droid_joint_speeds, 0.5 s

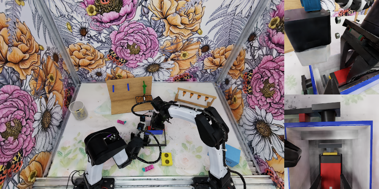R joints 36 120 82 -40 -19 -51, 319 -6 26, -1 38 -93, 100 -2 -2, 26. L joints -55 109 20 72 -31 -12, 286 46 62, 90 -36 -26, -37 -93 4, 0. Camera -134 67 880, 65 -1 -76, -1 -100 0

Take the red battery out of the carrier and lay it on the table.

[0.03, 0.02, 0.08, -0.15, 0.11, 0.01, 0.83, 0.00, 0.02, -0.01, 0.04, 0.00, 0.00, 1.00]
